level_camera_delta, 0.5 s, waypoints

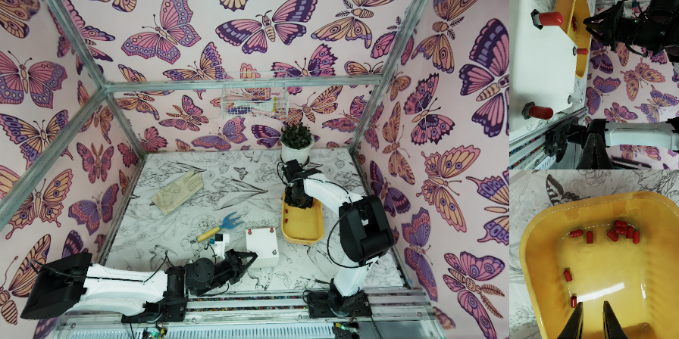R 162 784 484, 9 96 25, 96 -2 -27, 20. L -16 705 246, 84 22 49, 19 -97 11, 0. Camera 874, -1 76 65, 100 2 0

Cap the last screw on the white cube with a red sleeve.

R509545549502500501499 L500500500500500500500
